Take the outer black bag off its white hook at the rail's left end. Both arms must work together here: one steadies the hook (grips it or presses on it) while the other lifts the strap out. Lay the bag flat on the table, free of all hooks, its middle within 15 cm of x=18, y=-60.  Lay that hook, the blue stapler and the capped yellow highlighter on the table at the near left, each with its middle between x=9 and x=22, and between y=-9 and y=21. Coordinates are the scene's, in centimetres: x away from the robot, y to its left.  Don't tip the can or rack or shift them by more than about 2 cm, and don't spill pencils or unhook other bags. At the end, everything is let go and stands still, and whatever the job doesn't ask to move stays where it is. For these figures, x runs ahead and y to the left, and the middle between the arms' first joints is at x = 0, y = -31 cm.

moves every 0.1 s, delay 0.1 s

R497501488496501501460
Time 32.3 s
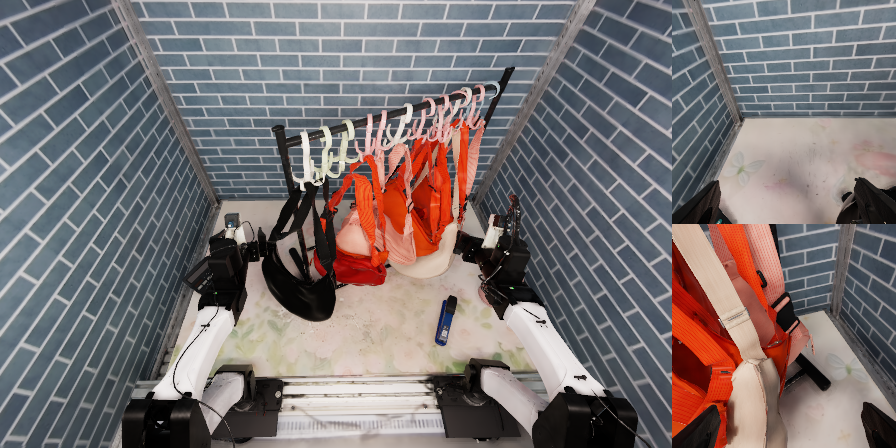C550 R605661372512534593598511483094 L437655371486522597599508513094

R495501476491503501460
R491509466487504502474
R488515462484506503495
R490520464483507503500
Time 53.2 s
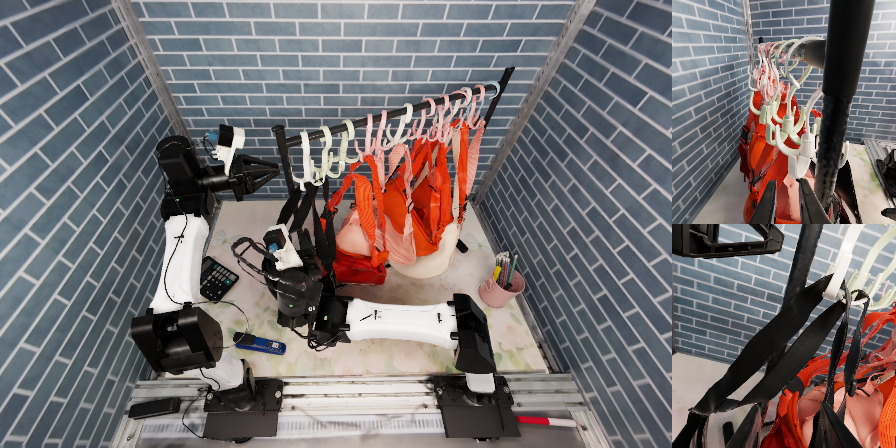C550 R482624345496497600596471503039 L471600371597500526526500403016

R513484504502506506500 L503504499
R511487504502506505500 L503504499498502500500
R509490503501505504500 L502505499
R507493502501504503500 L501504500
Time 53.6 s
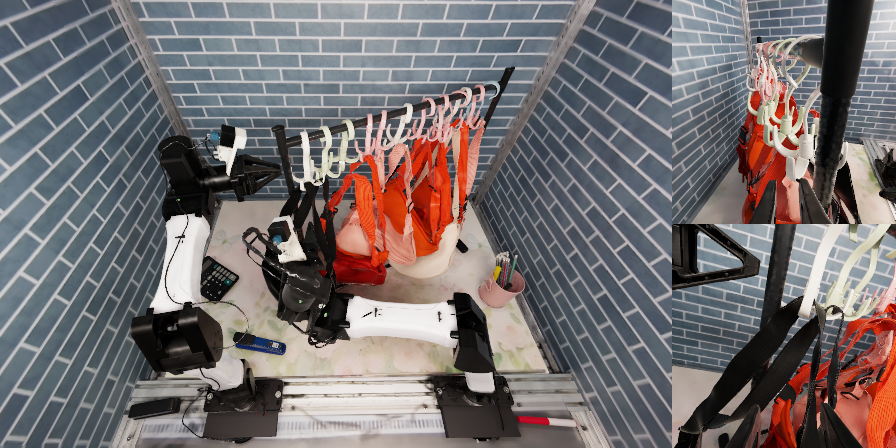C550 R484619346501495600597475498039 L472600371597500525525499403016

R506495501500503503500 L501503500
R506497501500502503500 L501503500
R505498501500502502500 L500503499
R504499501 L500502499
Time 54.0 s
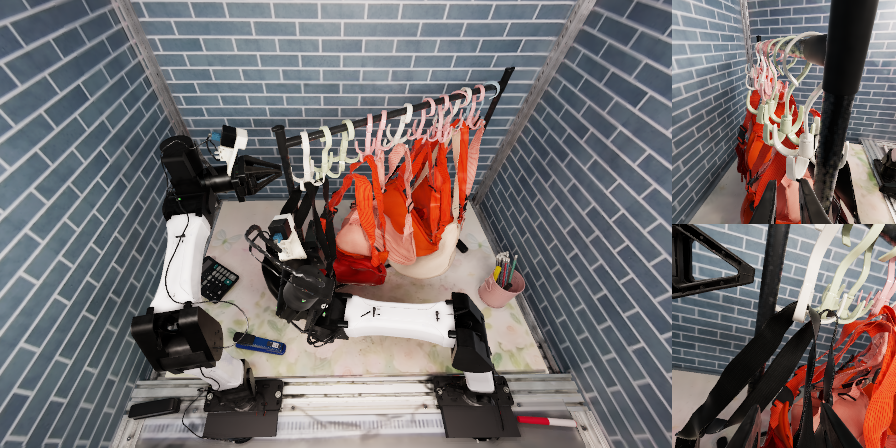C550 R485618346502495600597476496039 L472601371597500524524499403016

R504499501
R504499501
R502500501
hold
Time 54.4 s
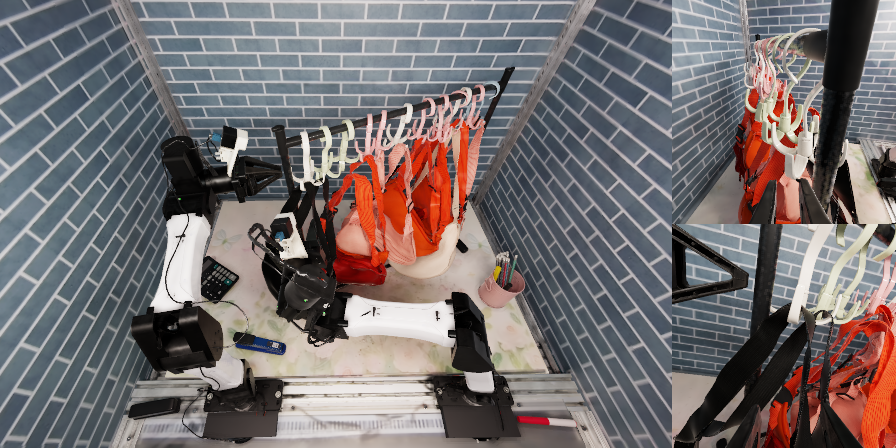C550 R485618347504495600597478495039 L472601371597500524524498403016

hold
hold
hold
R506502506500507498488 L505500501500502500500
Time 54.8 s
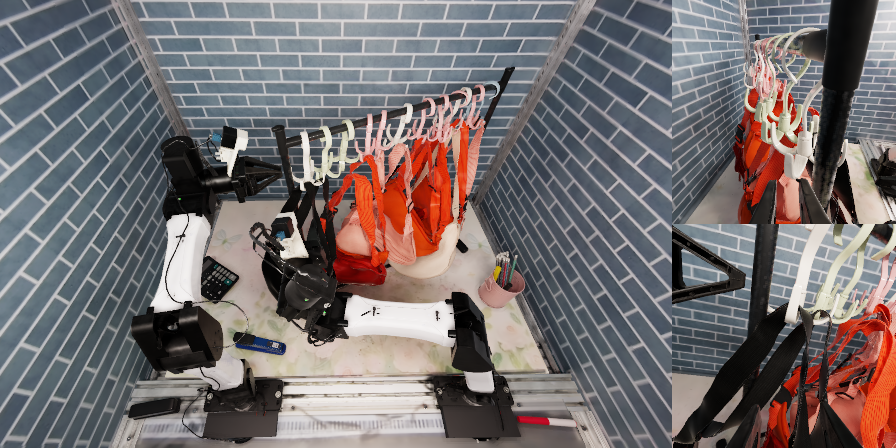C550 R486617347504495600597478495039 L472601371597500523523498403016

R512504513499514495488 L510500502500504500500
R513503519499513496493 L512500502500505500500
R514500520499508497500 L511500502500504500500
R515492516500503500500 L508500501500503500500
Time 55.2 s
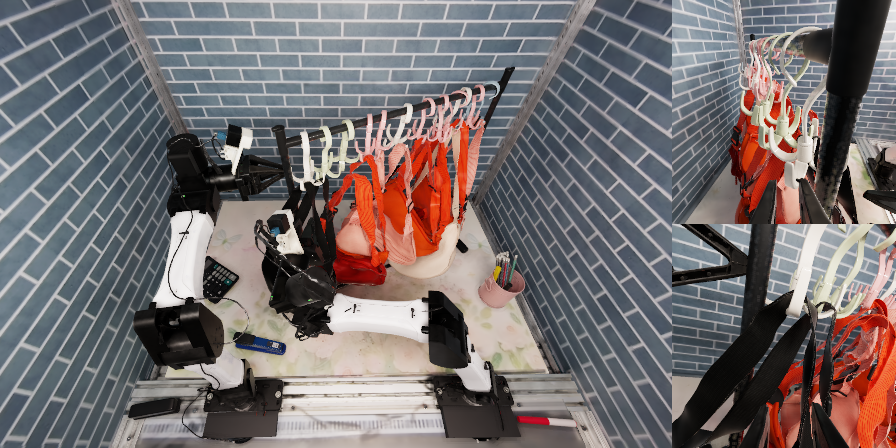C550 R486621352515495599595473484028 L475601372598500520520498402016

R511488510 L506499500
R508487507 L505499500
R506488506 L505500500500502500500
R505489507 L505500500
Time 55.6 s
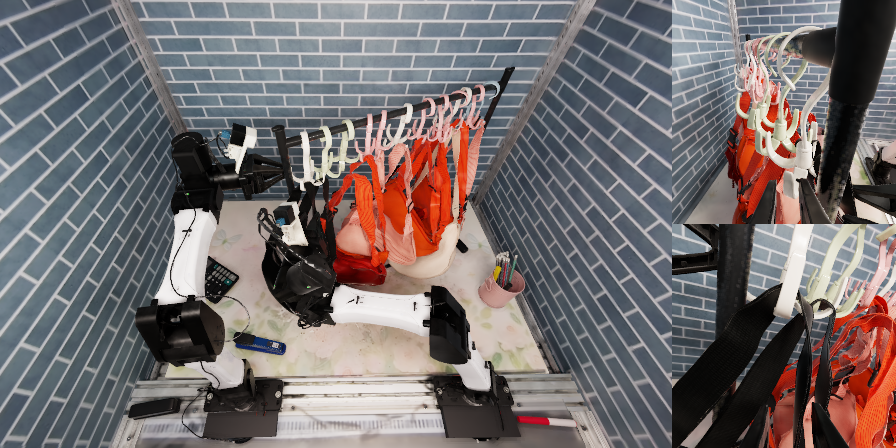C550 R489621356519496598594473481028 L476601372598500518518498402016

R505489507 L504501501
R504488507502497501500 L504501501
R504486506502497501500 L504500500500501500500
R504485503502497501500 L504500500
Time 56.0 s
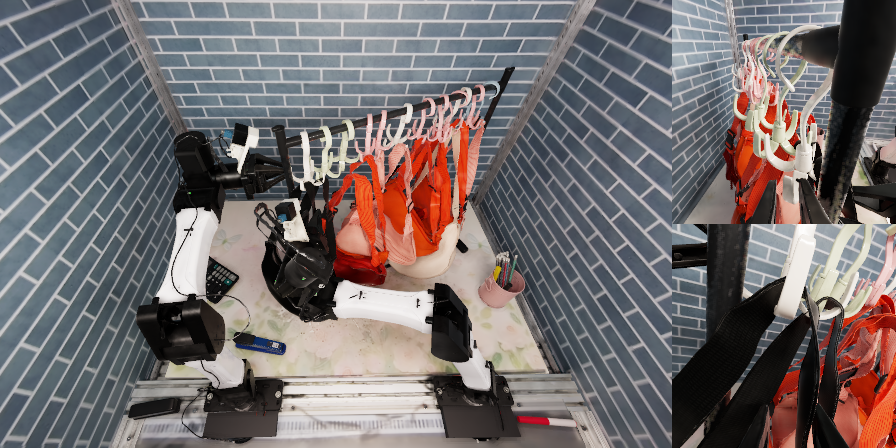C550 R489622359519496598594472480028 L477601372599500517517498401016

R504484500502497502500 L502500501
R504483498502497503500
R504483498502497503500
R504483498502497503500
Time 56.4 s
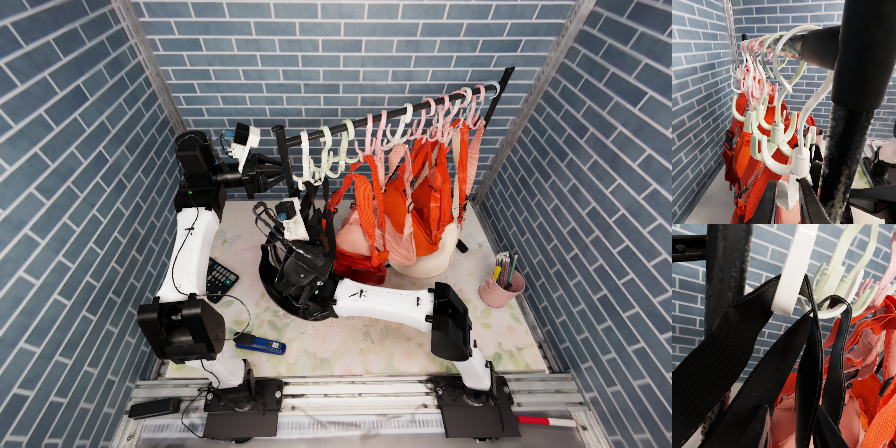C550 R489623360519496598594471480028 L478601372599500516516498401016

R504483498502497503500
R504484498502497503500
R503488498501498503500
R501495499
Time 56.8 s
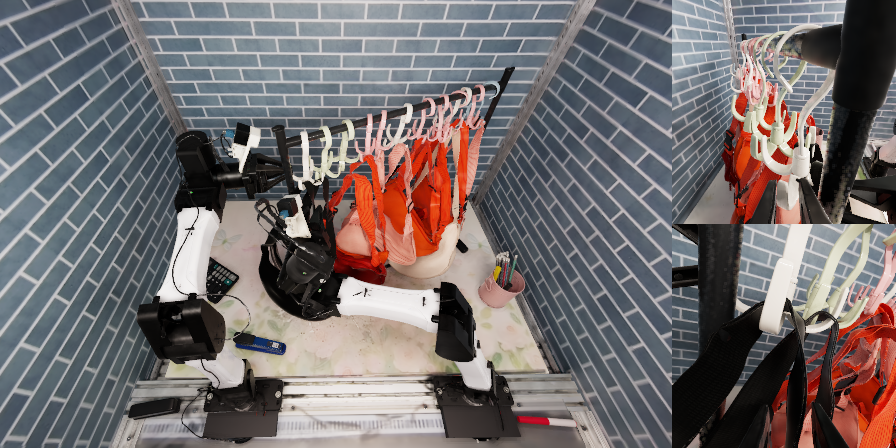C550 R490619360517495598595473482028 L478601372599500516516498401016

hold
R498504500
R498503500
R499502500
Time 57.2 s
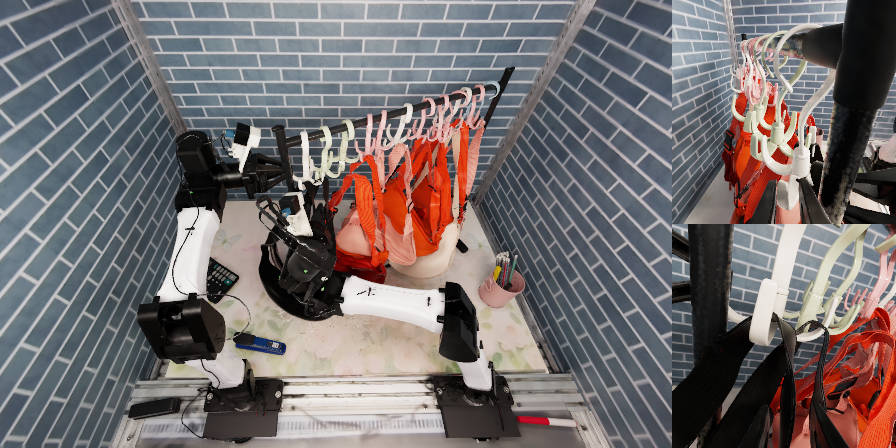C550 R491618360516495599595474483028 L478601372599500516516498401016

R499502500
hold
hold
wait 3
R499502500500500499472 L500500500500500500483
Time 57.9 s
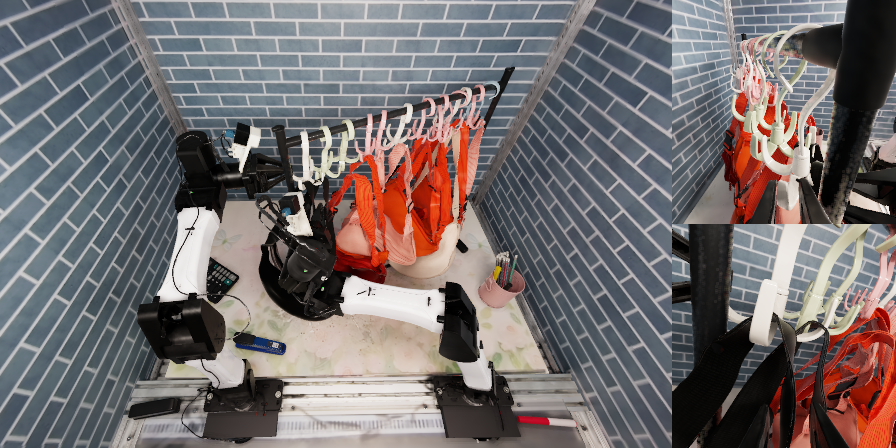C550 R491618360516495599595474483028 L478601372599500516516498401016

R499502500500500499472 L500500500500500500483
R499502500500500499489 L500500500500500500493
R499502501500500499492 L500500499500500500493
R499502501500500500492 L501500499500500500493
